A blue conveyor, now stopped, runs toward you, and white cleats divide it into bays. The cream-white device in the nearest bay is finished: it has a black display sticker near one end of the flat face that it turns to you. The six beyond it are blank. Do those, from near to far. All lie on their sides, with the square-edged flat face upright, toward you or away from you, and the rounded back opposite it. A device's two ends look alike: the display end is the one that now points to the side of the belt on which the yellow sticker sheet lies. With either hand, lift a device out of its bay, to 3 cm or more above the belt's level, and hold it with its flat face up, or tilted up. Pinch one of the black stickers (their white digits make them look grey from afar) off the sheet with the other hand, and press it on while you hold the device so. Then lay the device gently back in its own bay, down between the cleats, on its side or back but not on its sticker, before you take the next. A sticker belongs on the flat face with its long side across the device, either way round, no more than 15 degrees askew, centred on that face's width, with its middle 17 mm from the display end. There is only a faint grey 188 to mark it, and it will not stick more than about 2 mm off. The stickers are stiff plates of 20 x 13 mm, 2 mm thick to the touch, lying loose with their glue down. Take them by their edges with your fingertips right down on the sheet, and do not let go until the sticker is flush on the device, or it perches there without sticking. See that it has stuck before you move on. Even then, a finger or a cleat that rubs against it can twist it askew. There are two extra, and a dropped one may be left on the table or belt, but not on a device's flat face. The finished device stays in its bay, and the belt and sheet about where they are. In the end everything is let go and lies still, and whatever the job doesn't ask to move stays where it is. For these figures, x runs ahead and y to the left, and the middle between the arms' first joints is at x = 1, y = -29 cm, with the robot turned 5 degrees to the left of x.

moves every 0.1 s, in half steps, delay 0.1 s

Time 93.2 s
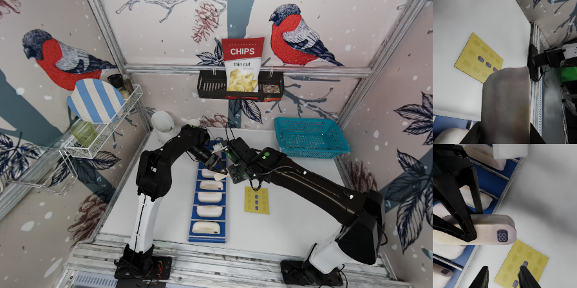C547 R514649350488584553592490537027 L501662359576550458511427432038

R574568465458532498500 L405568569563530537490
R574576481460534501500 L415576573564532541490
R570588482459532500500 L426576582564534541490
R565592480458530502500 L447576597568534539490
R559592480458530502500 L462578608568534539490
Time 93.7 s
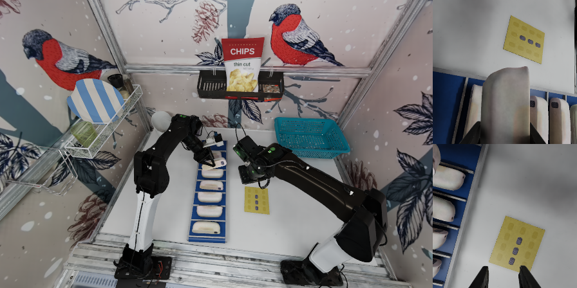C547 R526658348497593537598496519027 L488665373560576475506465407038

R556594479458530502500 L474574599560528536490
R552592479460528503500 L483568591551522531490
R540598477460528503500 L487576564533514523490
R531600476461530505500 L492584544522510517490
R515600479461530505500 L494578533512504513490
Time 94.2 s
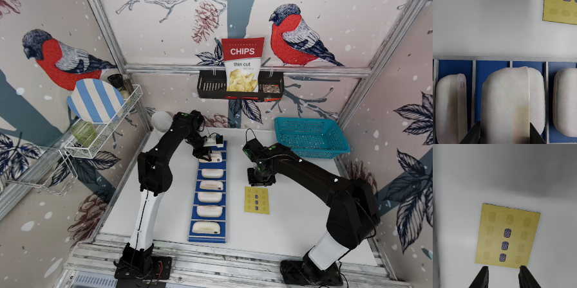C547 R536673348501598518600499501027 L484672385546588493496495400038

R509602479462532507500 L493560525508502510490
R504588479472524505500 L498530527511502506490
R504576479482516503500 L498528522509500505490
R506554478488510503500 L496528517505500507490
R505542481490506502500 L495528515503500507490
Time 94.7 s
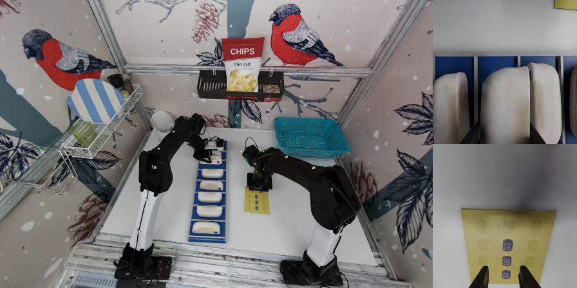C547 R537688348501600503599500488027 L484677387544589495494497400038

R508532482492504501500 L496542510502500506490
R509526479489504500500 L499556507
R512522476489504500500 L500564504
R512520476488504498500 L500554506
R513520473488504498500 L503536512
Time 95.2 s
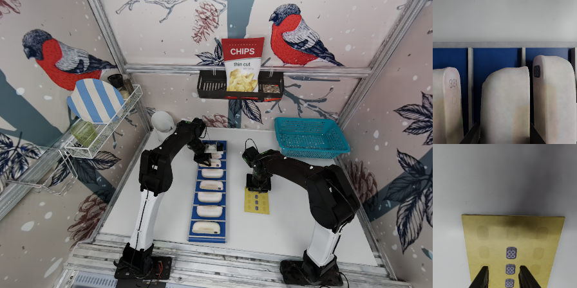C547 R536690349499600504599502488027 L483684387542591495494497400038

R513520473488504498500 L503530507
R512518476488504498500 L502520506
R507510486493502499500 L502514504
R504504494 L501510502500500500515
R502502495 L500508500500500500515
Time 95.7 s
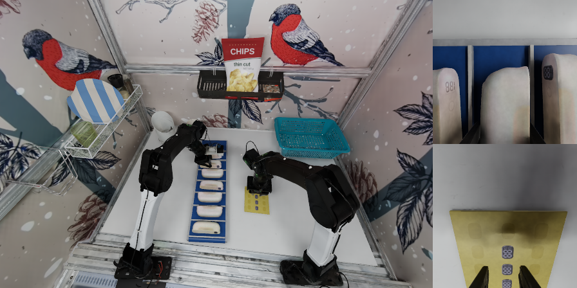C547 R537692347499600501599501486027 L483688389542591497494499400039

R502502495 L499508498498500501511
R503500497 L498508496
R503500497 L499506498
L499506498
L499486498
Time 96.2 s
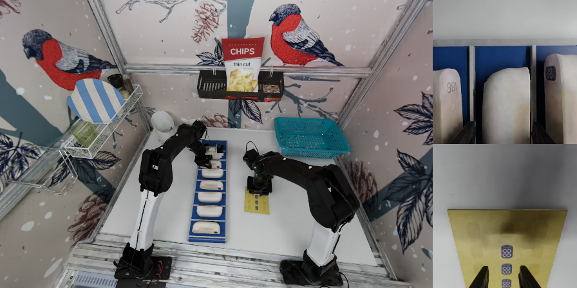C547 R537692346499600500599501486027 L483688389543590497494500400051

L499466498
L500440500
L499424498
L497442510501502493500
L493468520504502483500
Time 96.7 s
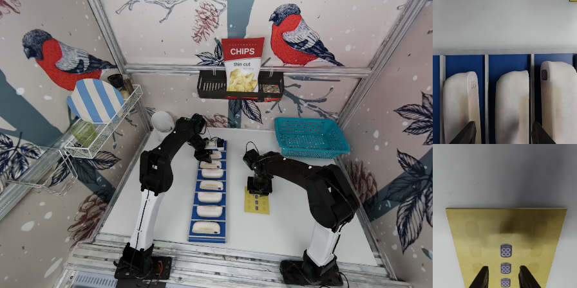C547 R537692346500600500599500486027 L484677391544590501494504400051

L493496531505504474500
L493502546509502468500
L496506560515502463500
L502514564516504461500
L509524548513506469500
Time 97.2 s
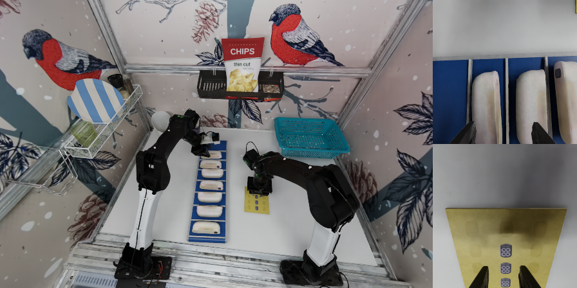C547 R537692346500600500599500486027 L482674397555583506494510401051

L513530536511506478500
L512524519505504485500
L512516513503502490500
L508508510501502491500
L507508506500502494500
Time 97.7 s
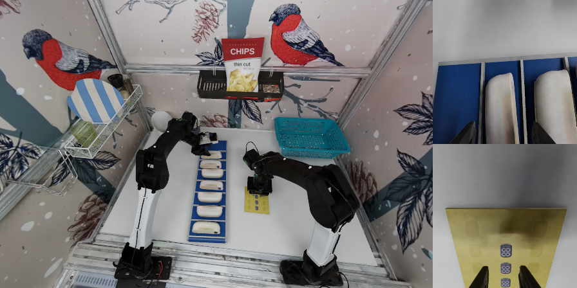C547 R537692346500600500599500486027 L483678402562578509494516401051

L506508504500502494500
L504506505500500494500
L504504505
L501504502
L498506501
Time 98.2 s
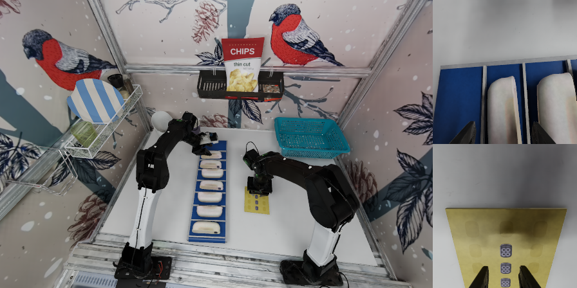C547 R537692346500600500599500486027 L484678403565576509493517402051

L497506499
L496504500
hold
hold
hold
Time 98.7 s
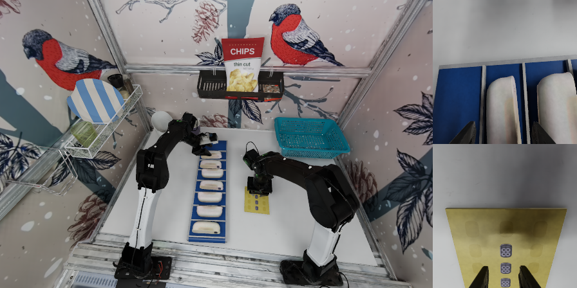C547 R537692346500600500599500486027 L484679403565576508494516402051

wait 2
R503512501 L500506504
R505524502 L499514509
R503530503 L498526512
R503532501 L499532513
R499522503 L501530513
R499512503 L500530511
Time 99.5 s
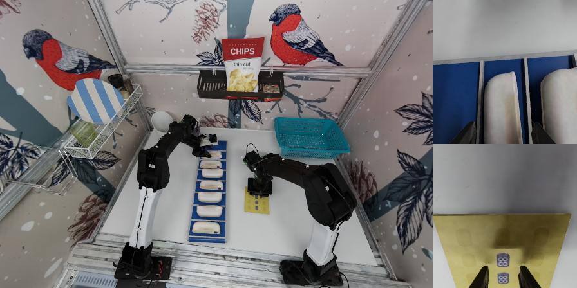C547 R538696346500600499599500485027 L483683404565576508494515401051

R499506503 L501526508
R500506500 L501524508
R500504500 L500516506
R500504500 L500508504
R500508500 L502504504
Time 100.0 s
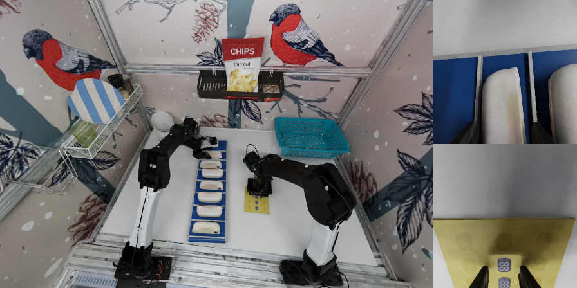C547 R538697346500600499599500485027 L484687405565576508494516401051

R500512500
R500510500
R500508500
R498504501
hold
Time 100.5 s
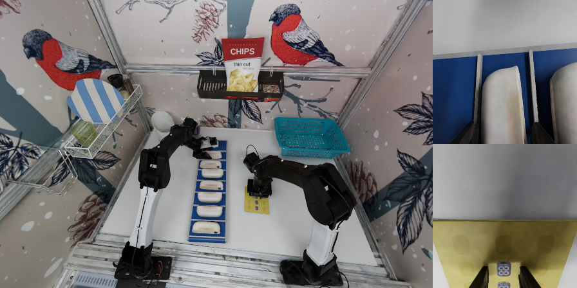C547 R538698346500600500599500486027 L484688405565576508494516401051

hold
L501496502
L501496502
hold
L501496502
L501496502
L501496502
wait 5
R502502499498502501482 L500500500500500500475
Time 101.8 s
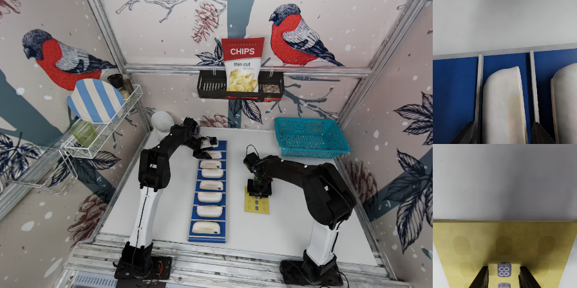C547 R538698346500600500599500486027 L484688405565576508494516401051

R502502499498502501482 L500500500500500500475
R499502498498500501491 L500500500500500500486
L500500500500500500487
L500500500500500500487
L500500500500500500487
R499486498 L500484500
R501470497 L500468500
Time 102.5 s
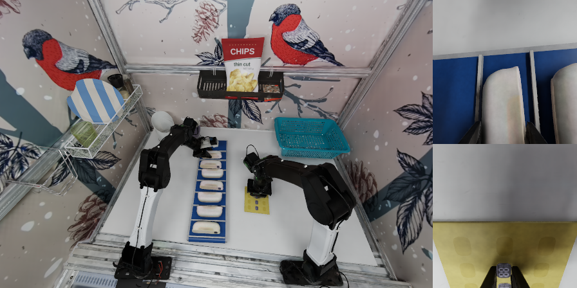C547 R538698346499600500599501486012 L484688405565576508494516401040

R500422500513494499500 L499434498
R499376503528486499500 L498410496
R485334511546478501500 L497412467483496500490
R470308512555474503500 L495432435465494499490
R445316507556472501500 L513452378434490497490
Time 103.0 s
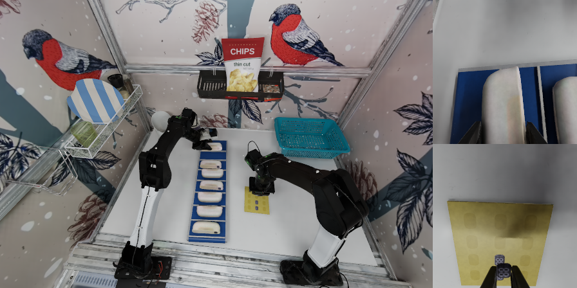C547 R538685345500600509600501492012 L484673407566574511495520402040

R434336497553474498500 L536452340413484492490
R426350489552476496500 L558452321401480491490
R425352490553478498500 L577442307400480487490
R430358503556482501500 L584434308405478485490
R433368515558484504500 L579434319407476484490
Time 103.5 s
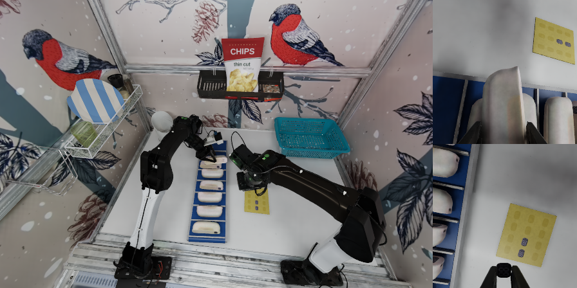C547 R522661343497593536599498515012 L492672381566572479504468405040

R460422529545492505500 L566450354422476484490
R478466541533498508500 L555468391437478484490
R492486544523502510500 L535470438462482485490
R494496537518502508500 L521464472480488489490
R494490533516502508500 L512454493495492489490
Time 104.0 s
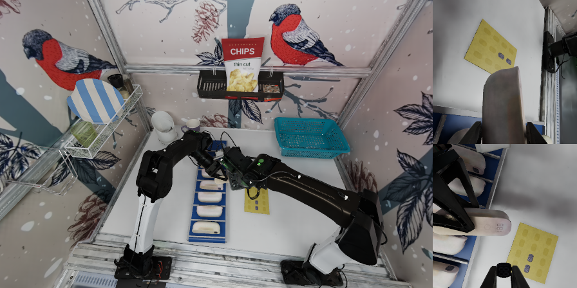C547 R515657345495586550598493521012 L502672356571556458512430429040

R490486528515502509500 L506452493498496490490
R492480523513502510500 L504454490501496491490
R492476518513502510500 L502454488501498491490
R493474514512502508500 L502460488501498491490
R494474511512502508500 L501474491
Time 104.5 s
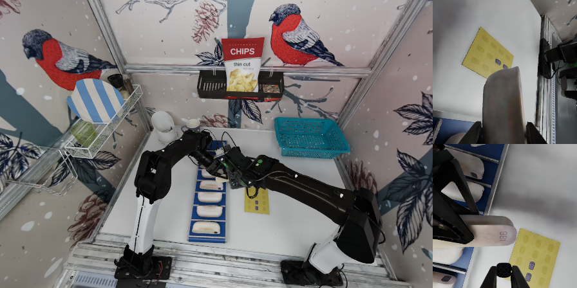C547 R515659348495585552598494520012 L503668356574553460512430430040

R494474511511502506500 L499496492
R496474510511502506500 L498510494
R497474510509502507500 L497512497
R499478507507502506500 L497508499
R500480504507500506500 L499508498
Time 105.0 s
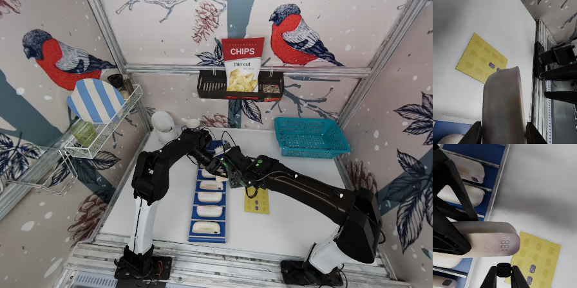C547 R514658349494584554598494520012 L503666355576551460511429430040

R499482503504500505500 L500508500
R500484500 L498506501
R502492499 L500506500
L500506500
L501506502
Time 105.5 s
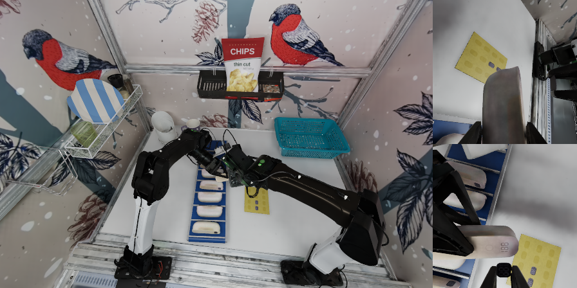C547 R514656349492583556598496520012 L503666355576551459511429431040

L500506500
L500506500
L499506503
L499506503
L500504500
L500504500
L500504500
L500504500
L500504500
L500504500
L500504500
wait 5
R499512509
R499524518
R498524516
R494524511
R493526503
R494528500
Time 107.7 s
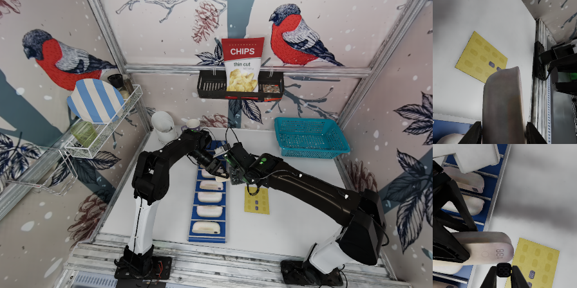C547 R515655352492582557598497519012 L503666355576551459511429431040

R494528500
R496528500
R496528500
R497522499
R497518503
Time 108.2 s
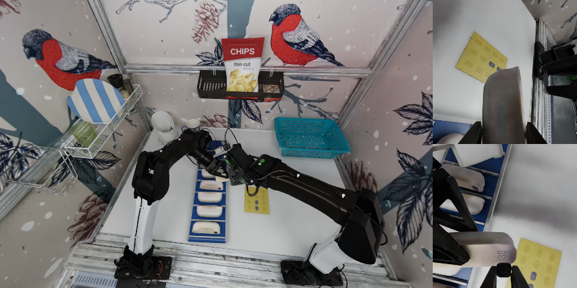C547 R515658352492582556598496519012 L503666355576551459511429431040

R496514506
R497516508
R497520510
R500518511
R500514511
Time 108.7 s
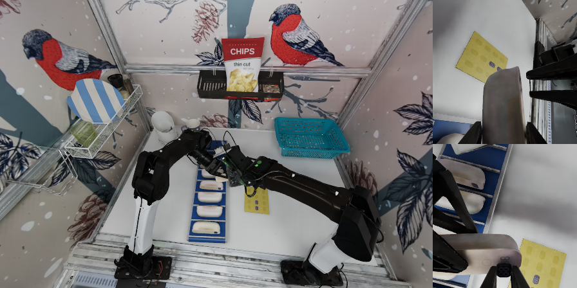C547 R514661353492583556598496520012 L503666355575552459511429430040

R499508507
R500504504
hold
hold
hold
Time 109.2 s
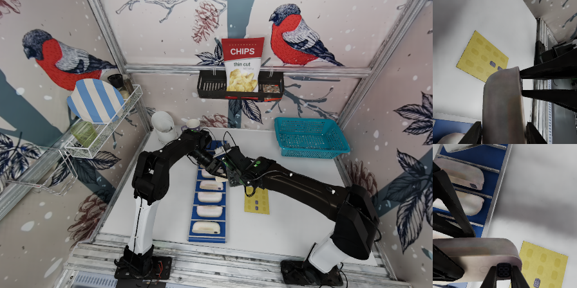C547 R514663354492583556598496520012 L503667355575552459511429430040

R501502502
R500504504
R500504504
R500504504
R499504503500502500512
R499504503500502500512
R499504503500502500508
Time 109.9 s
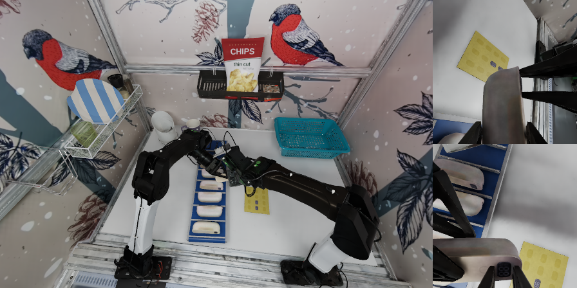C547 R514663354492583556598496520018 L503667355575552460511429430040

hold
L500496500
L500494500
R504492494500502500510 L502494499
R506482489500502500510 L501494497
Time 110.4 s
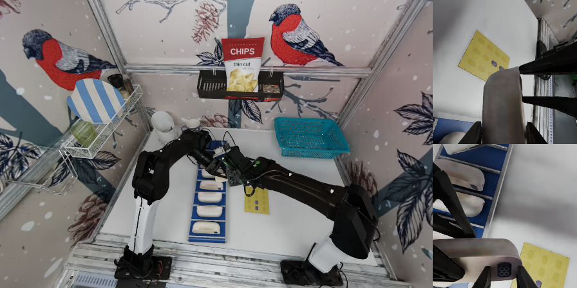C547 R513663354492583556598496520024 L503667355575552460512429430040

R509480470500502500505 L502494499
R515478451 L500494500
R515478453 L502494499
R515478462 L503496501
R512476482
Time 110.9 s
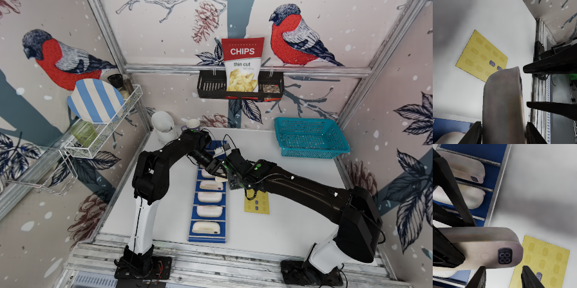C547 R514663350492583555598497519032 L503667355576551459511428432040

R512480487 L500498504
R512482487 L500500504
R512482487
R511482489
R506486493
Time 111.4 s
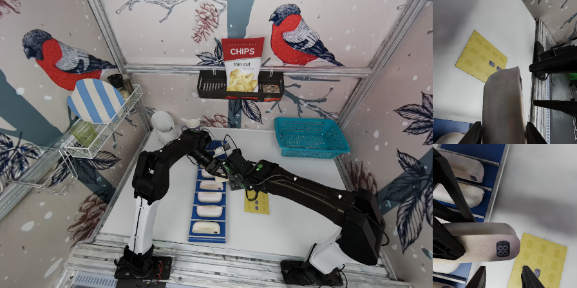C547 R515662349492583555598497519032 L503666355576551459511428432040

R503496497
hold
hold
hold
hold
hold
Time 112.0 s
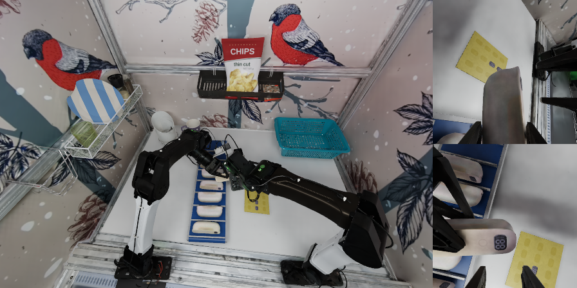C547 R516660348493583556598496518032 L503666355576551459511428431040

R500484489500504500494 L485502526514504503490
R502468478500508500494 L470506549528506506490
R534458493500518500500 L446512591551512509490
R563446516503526503500 L419530619566514514490
R592456545504532505500 L403540639577518518490
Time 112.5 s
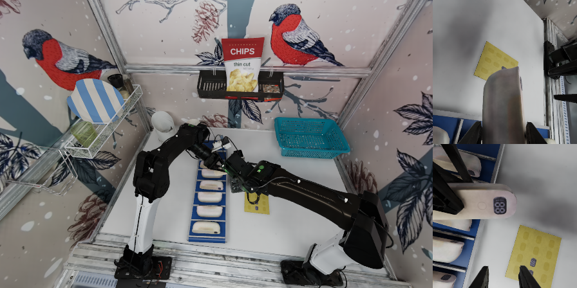C547 R517659345496584555599495515026 L500664365576557468508443418040

R606470563505536502500 L398544641582520521490
R587482560503528501500 L418550644584524522490
R565490549503520501500 L441554647584524522490
R534490529503508501500 L468556628573522520490
R512490519 L484556610561518518490
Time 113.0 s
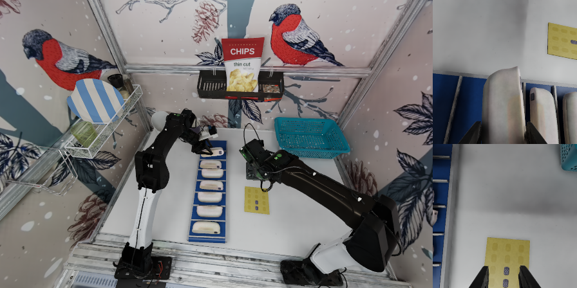C547 R535656354507583555600495494026 L485668395569572497502494400040

R499490513 L491560568538512515490
R496490512 L493562542523506510490
R496490512 L493550520511502506490
R496490512 L495532513507500506490
R494490511 L498496516512500504490
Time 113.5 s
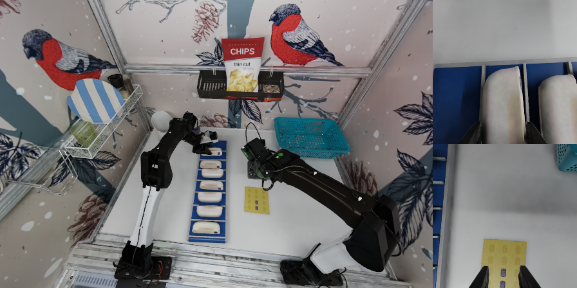C547 R536656355508583555600494494026 L484680404565576504494510401040

R494490511 L500488515512500502490
R495492509 L496490512510498503490
R495498504 L496490510508498503490
L497508508507498501490
L497524503
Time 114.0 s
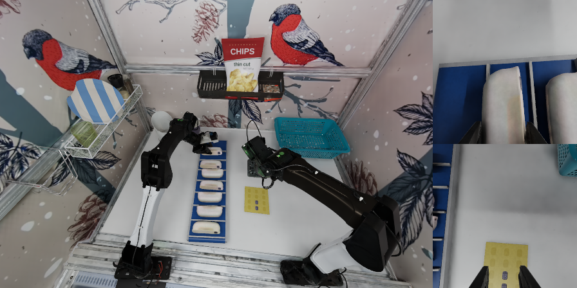C547 R535654356506582557600496494026 L484681406565576507494514401040

L498532501
L500528504
L500514506
L500504506506498500490
L500500504
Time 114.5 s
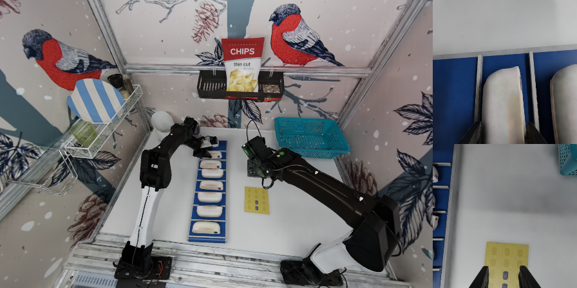C547 R535654356506582557600496495026 L484688405565576507494514401040

hold
L498500501500498500514
L499500498500500500514
L498500496498500501510
L498502494
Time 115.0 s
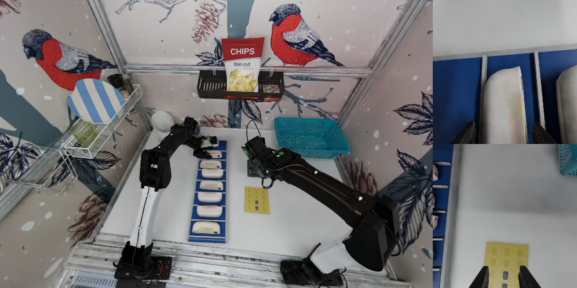C547 R535654356506582556600496495026 L484688406565576509494517402052

L498502494
L500502494
L499482492
L497460488
L498432486
L499408487
L498410479
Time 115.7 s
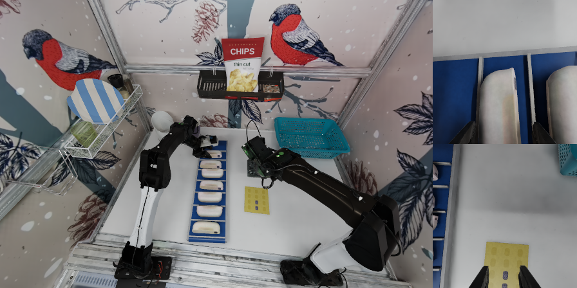C547 R535654356506582556600496495026 L484684405564576507494514401052

L497426467
L498444436
L498458415
L499476418
L503482443
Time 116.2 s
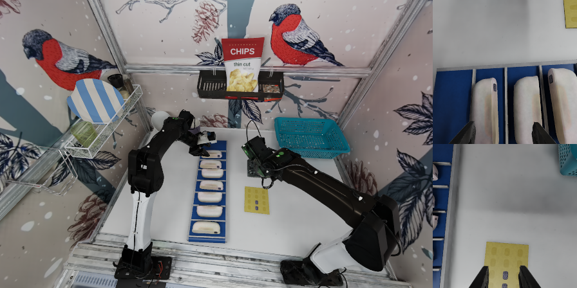C547 R535655356506582556600496495026 L482669393564576506493514401052

L504496479506498500500
L503508501
L503512514
L503512512
L502512510
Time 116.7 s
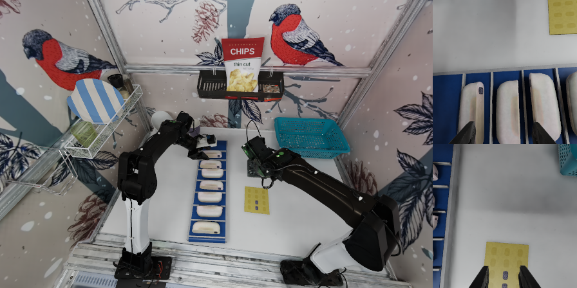C547 R535655356506582556600496495026 L482666387565575508493516402052

L501512508
L502514506
L502512504
L501512502
L501512502
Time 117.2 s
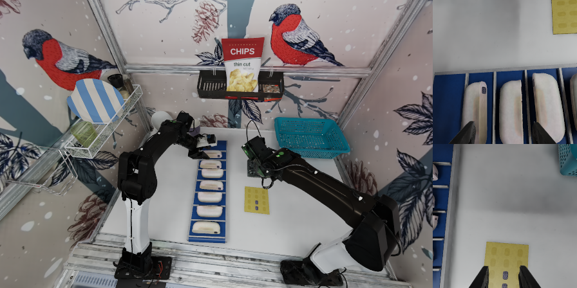C547 R535655356506582556600496495026 L483666388565576509494517402052

L500512500
L500512500
L500510500
L500508500
L500504500
hold
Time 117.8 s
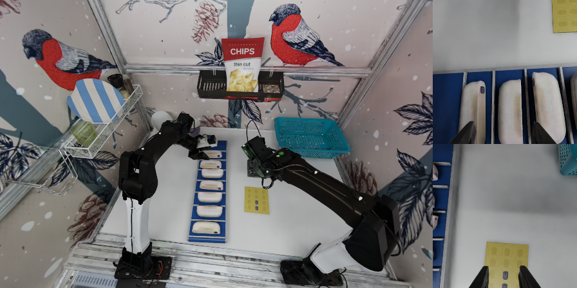C547 R535655356506582556600496495026 L483667388564576509494516401052

hold
hold
hold
hold
hold
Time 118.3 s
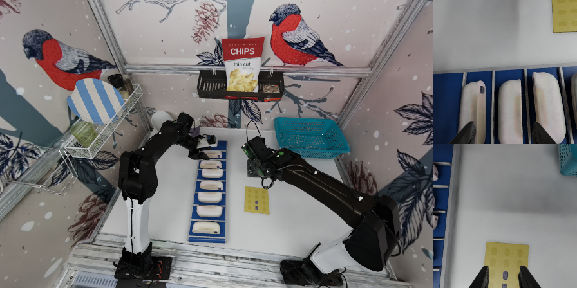C547 R535655356506582556600496495026 L483668388564576508494516401052

hold
hold
hold
hold
hold
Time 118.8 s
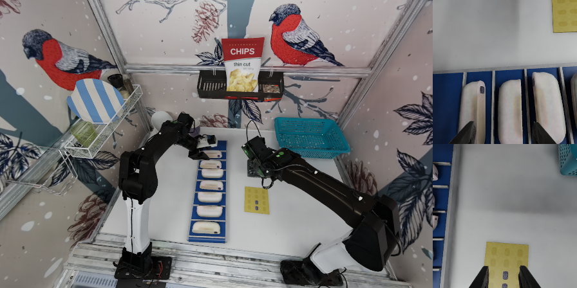C547 R535655356506582556600496495026 L483668388564576508494516401052

hold
hold
hold
hold
hold
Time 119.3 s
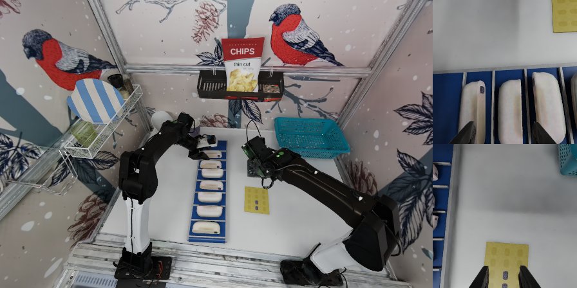C547 R535655356506582556600496495026 L483668388564576508494516401052

done
